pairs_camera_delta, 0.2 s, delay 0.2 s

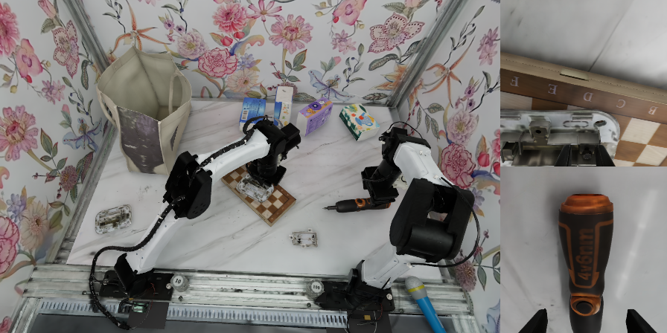R 373 90 878, 0 56 83, 10 82 -56, 61. L 50 56 922, -1 55 83, 86 43 -28, 19. Camera 859, 0 -55 -83

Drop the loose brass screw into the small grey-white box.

R: position x=+0 y=+0 z=+0 rotation rx=-0.1 ry=+0.0 rz=+0.0 grip=+1 | L: position x=+0 y=+0 z=+0 rotation rx=+0.0 ry=+0.0 rz=+0.0 grip=-14
